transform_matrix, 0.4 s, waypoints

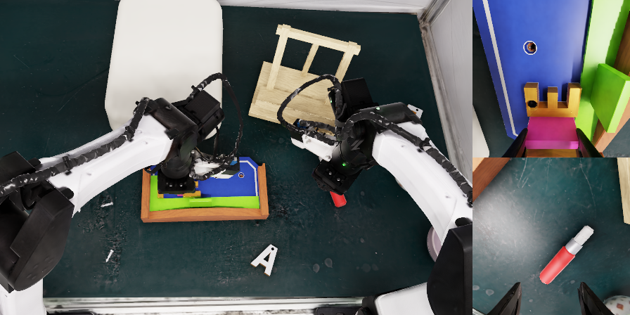R 279 -246 88, 5 1 -100, 77 -63 3, 58. L 280 57 57, 1 -1 -100, -100 -3 -1, 47. Camera -5 5 860, 38 -7 -92, -3 -100 7
right matrix: 0.633 0.773 0.050 0.279 0.773 -0.634 0.013 -0.246 0.042 0.030 -0.999 0.088; gripper: 0.058
left matrix: 0.025 -1.000 0.013 0.280 -1.000 -0.026 -0.005 0.057 0.005 -0.013 -1.000 0.057; gripper: 0.047

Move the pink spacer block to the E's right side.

right matrix: 0.634 0.772 0.050 0.279 0.773 -0.635 0.013 -0.246 0.042 0.030 -0.999 0.088; gripper: 0.057
left matrix: 0.018 -0.998 0.067 0.277 -0.998 -0.022 -0.058 0.044 0.059 -0.066 -0.996 0.118; gripper: 0.002
